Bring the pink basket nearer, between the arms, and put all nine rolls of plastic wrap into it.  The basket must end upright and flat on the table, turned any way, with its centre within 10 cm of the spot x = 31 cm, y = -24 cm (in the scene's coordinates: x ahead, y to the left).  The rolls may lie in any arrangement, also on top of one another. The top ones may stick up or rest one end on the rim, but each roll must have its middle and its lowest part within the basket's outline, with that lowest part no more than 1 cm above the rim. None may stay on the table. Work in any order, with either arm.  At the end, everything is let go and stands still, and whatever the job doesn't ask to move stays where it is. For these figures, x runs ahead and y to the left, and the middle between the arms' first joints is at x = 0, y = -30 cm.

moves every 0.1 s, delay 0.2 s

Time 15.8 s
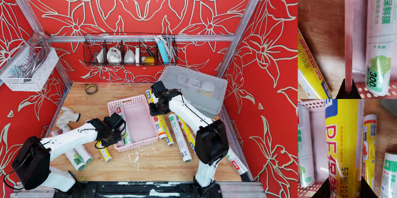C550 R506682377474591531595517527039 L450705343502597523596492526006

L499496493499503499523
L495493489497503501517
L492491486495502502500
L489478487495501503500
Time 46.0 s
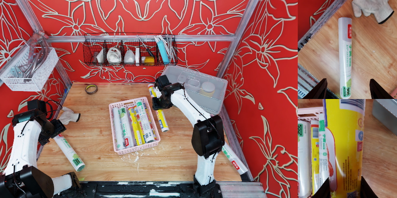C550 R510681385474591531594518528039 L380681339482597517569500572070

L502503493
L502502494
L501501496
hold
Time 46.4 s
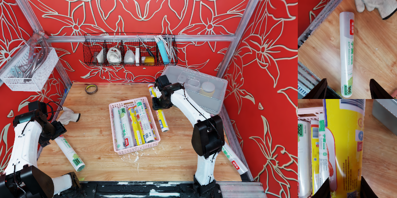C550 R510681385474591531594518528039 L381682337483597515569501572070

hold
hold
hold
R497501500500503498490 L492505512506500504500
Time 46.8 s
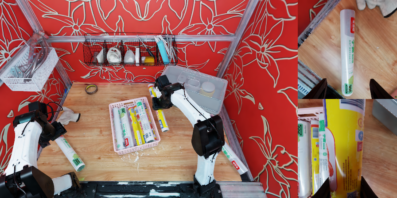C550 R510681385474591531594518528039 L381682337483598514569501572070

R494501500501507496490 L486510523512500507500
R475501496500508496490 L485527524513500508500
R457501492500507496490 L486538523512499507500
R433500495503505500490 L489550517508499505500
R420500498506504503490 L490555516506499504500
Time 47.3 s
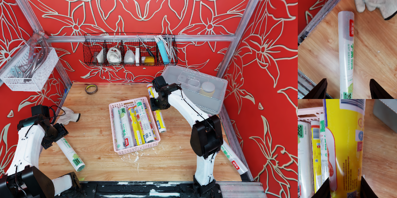C550 R503681384477592533596515525039 L380692338481596518570500572070

R423516499507505504490 L491550513504499503500
R429531500507505505490 L492546511503499502500
R459546481499503501490 L492533510503499502500
R483553464492500498490 L494525507503500502500
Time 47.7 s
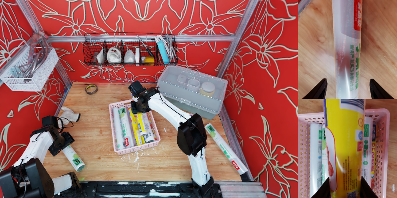C550 R476686380473589536595517528039 L381711337482597516569501572070

R503549474487501495490 L494514508503500502490
R507538492486503495490 L495509506502500502490
R502521507491503498490 L496504506502500502467
R502518509492503498490 L497503504501499501472
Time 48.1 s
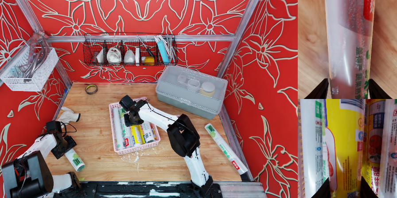C550 R472702371477594525595515527039 L381717336482597516569501572061

R504512503494502498490 L501495500499498500485
R502507500496501498490 L504488496497496499486
R502503498497501499514 L515472499497498498486
R502503498498501498511 L523457503498500499490
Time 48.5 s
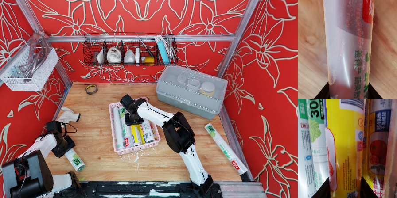C550 R472706374479595521596516525039 L381717336482597516569501572048

R506499495496501497508 L537438522504507500490
R510496491495501495500 L546425536509511502490
R516479489495499493500 L557425549512515501490
R521464487496497492500 L563431554513516499490
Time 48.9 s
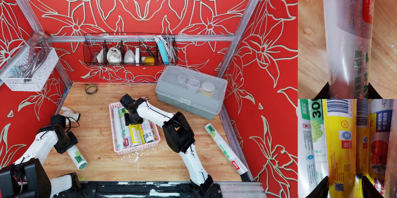C550 R472705374478595521596516525049 L392702341485597518576500565048

R532446490501496492506 L568447557513517496490
R543434493505496492506 L571461560514519494490
R563439489506496491516 L569478551512519494490
R574449486507495490513 L568487545510520494490
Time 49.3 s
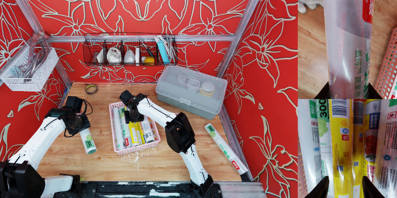C550 R476694372482596519596513527054 L415684358493594532590492543048

R584471480506495488510 L554491536508515495490
R585490478505494487500 L542491530507511495490
R585501477503493486500 L526488524507506496490
R583502478504493486500 L516486520507504496490
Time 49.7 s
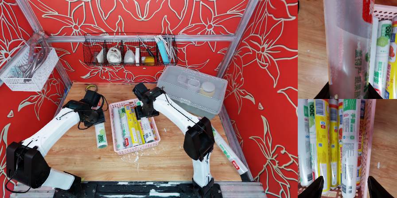C550 R500680367487596526595505529070 L432686365501594533596490526048

R582500479504492486500 L512485519507502496490
R582499477504491486500 L510486518507502496490
R582499477504490486500 L510486517507501496490
R581500476503489486500 L510487516507501496490
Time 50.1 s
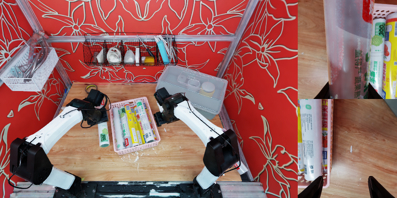C550 R526681360497596527594494532070 L433685366502594534596489524048

R578500475502488486500 L508489515506501497490
R575501475502487487500 L506493511505501498490
R573502475501487488500 L503497506
R571502475500486489500 L502499502
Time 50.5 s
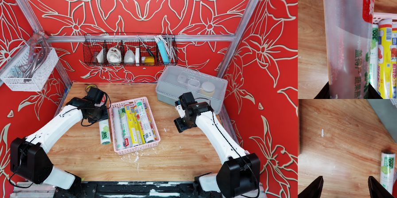C550 R553681353506595532592483535070 L435682370505592538596485523048

R570501477500486489500
R568502478500485490500
R564503477500489492500
R560503477500493494500
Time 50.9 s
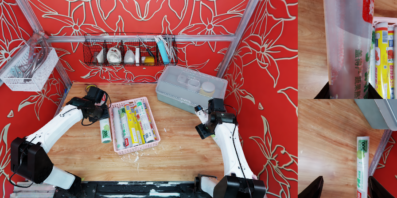C550 R580680346516593534589472536070 L435682370506592539596485522048

R543504481499495496500
R529504485499497498500
R510506493499495500500
R501506497499495502500
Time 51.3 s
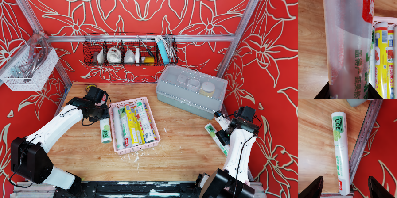C550 R599679338523591534588465533070 L436682370506592539596485522048

R496506499498496503500
R494507498498497503500
R495506498498498503500
R495505498499498503500
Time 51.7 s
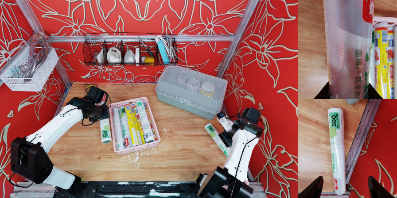C550 R600680338523591534587465535070 L436682370506592539596485522048

R495505498499498503500
R496505497
R497504497
R498503497
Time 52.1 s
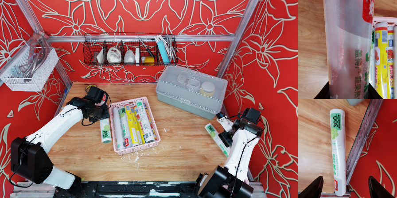C550 R600680338521591535587466537070 L436682370506592539596485522048

R498502498
R499501499
hold
hold
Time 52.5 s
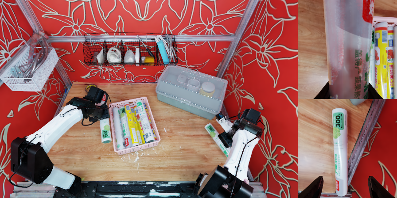C550 R599681338520592534587468538070 L436682370506592539596485522048

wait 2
R502508505500497504500 L498502496497494504490
R503516511501494508500 L496504493495489508490
R519532516500496511500 L518507504497489509490
R533541521500499511500 L537509516500490509490
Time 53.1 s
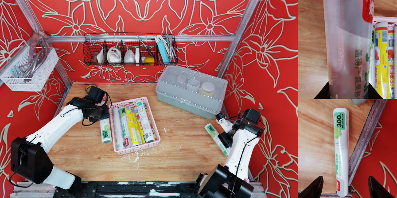C550 R600684338515593533588472539070 L436682369503592538596487524048

R529551517501500507500 L550525518503493507490
R519553514503499502500 L551539513504493504490
R506547508504498499500 L532550491497497503490
R502542506503498499500 L517555475489500502490
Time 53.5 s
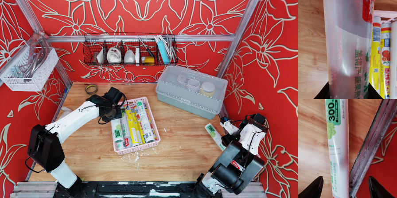C550 R607701340503596528591486538070 L454690372497593537597494524048

R502532506502499499500 L500543482487500501490
R502525505502499500500 L494529497487498499490
R502514504502499499489 L493519503490497499490
R502508503502499499489 L493513504492497500490
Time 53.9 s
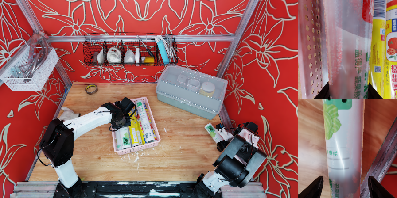C550 R605715339500597526591489539070 L459703368496596529597497523048

R501503503501500500467 L495506501494498500514
R500502502501500500473 L495504500496499501500
R489496497498504504486 L492504494494499502508
R479491493495507507486 L490507488492499504500
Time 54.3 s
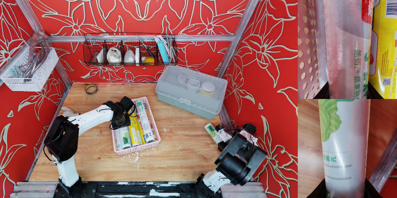C550 R605716339501596527591488540048 L458705370497597525597497525060

R465473495493511508486 L488496484491499504500
R454456497492513507490 L485486481490499505500
R444435509496513505490 L485467481491500504500
R441422517500514503490 L485452482492501503500
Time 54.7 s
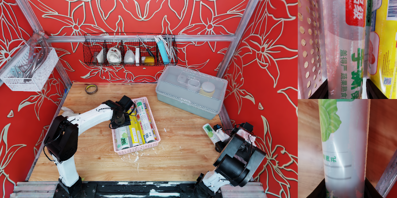C550 R596713338495598521593498536048 L457703369496597523597498525058

R437422526503513503490 L477444483496503499500
R435427530504514504490 L467444482498504496500
R435445539506514506490 L446465474498504496500
R435458547509514507490 L435484471498505495500
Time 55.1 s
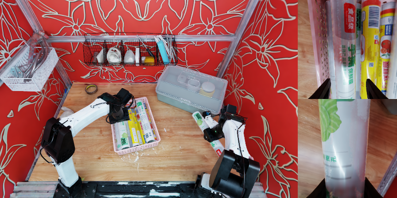C550 R574689349493597524594498534048 L455687369500597526597494523058

R434476547507513508490 L428502463496506496500
R433485547506512509490 L430509463495508496500
R433487547506511509490 L434508466496507495500
R432487548507511509490 L436506468497505495500
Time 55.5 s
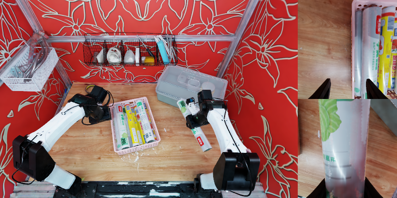C550 R550683360486596526595505531048 L431681361504596528597489523058

R432486550508509509490 L448505475497502495500
R431486550508508509490 L461505480497500496500
R437486549508506509490 L481507484496502497500
R443486546508505508490 L494509484495503497500
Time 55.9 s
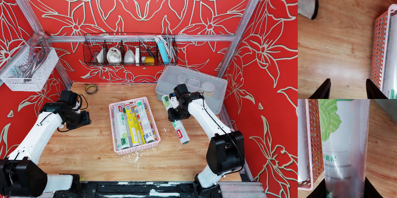C550 R527684371481595524595512529048 L409680357505595531595486527058

R459485537508504507490 L502508486495503497500
R470484529508503506490 L503507487495501497500
R483482521508503504490 L502507487495500497500
R489482517508502504490 L502507487495500497500
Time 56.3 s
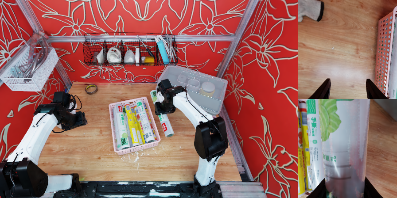C550 R514686380477594525595516527048 L407680356507595531596486524058

R491482514507502503490 L502507487495500497500
R493484513507502503490 L502506489495500498500
R493484513507501503490 L501504492496500498500
R493485512507501503490 L501503495
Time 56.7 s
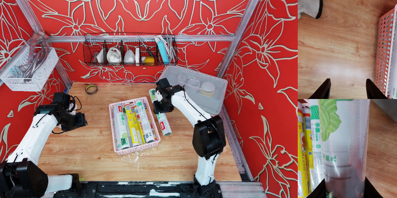C550 R512685381477594526595516526048 L408682354508595529596485524058

R493486511507501503490 L500502497
R495489509505501502490
R498493506504501501490
R500495504
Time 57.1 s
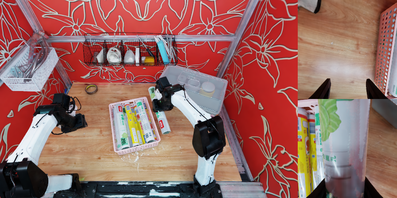C550 R511682383475592530595517526048 L408682353509596526596484525058

R501498502
hold
hold
hold
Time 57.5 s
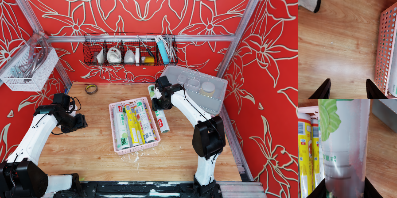C550 R510681384474591531595518526048 L408682353509596526596484524058

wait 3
R497501496498502498490
R494503493497504497490
R477504487496505494490
R463506483494506492490
R441508489497503493490
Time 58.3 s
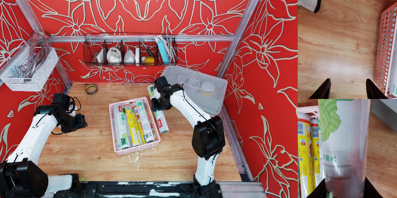C550 R508681383477592532596516524048 L408682353509596526596484525058

R429513495500502495490
R436529499503503498490
R447542501505504501490
R484553478492503495490
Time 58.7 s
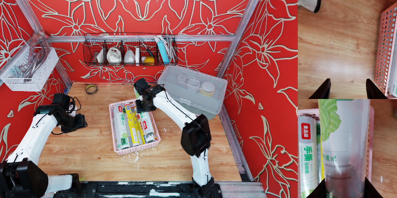C550 R483681379477591534595513528048 L408682353509596526596484525058

R511559458480500489490
R519548472480501489490
R514535490483502492490
R507525501488502495490
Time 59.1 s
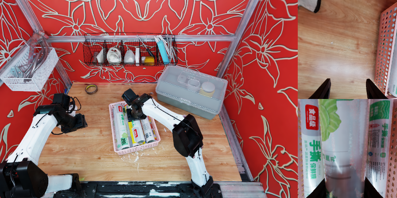C550 R478694371481595526595511528048 L408682353509596526596484525058

R506521501490502496490
R507517499493501497514
R506514499495501497511
R509513496494501495508
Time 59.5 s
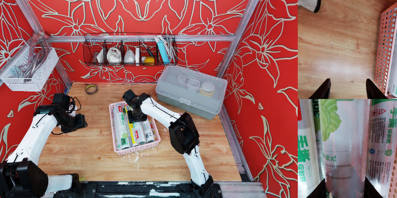C550 R478696372483596520596512526050 L408682353509596526596484525058

R511513492492500494500
R516498487491498494500
R522485484490495493500
R531470492493494497500
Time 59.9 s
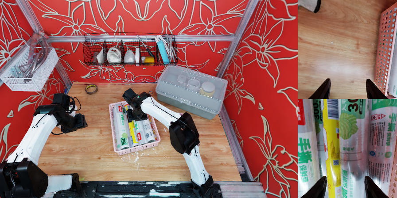C550 R479694373483596521596512525058 L408682353509596526596484525058

R539458501497494500500
R557463507498495502500
R568470511500496503500
R575487508497497502500
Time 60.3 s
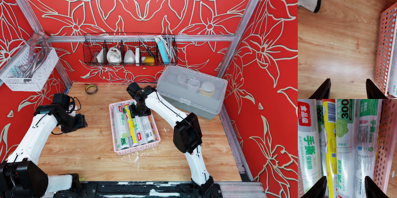C550 R487682376480596521595514528058 L408682353509596526596484525058

R575505503494499500500
R557515499493499499500
R540517495493499499500
R520512492494497499500
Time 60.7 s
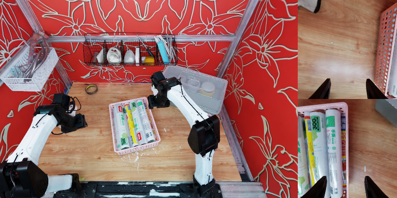C550 R512676382478594525596517522058 L408682353509596527596484525058

R507508490495496500500
R502507490495496500500
R502508490495497500500
R502508490495497500500
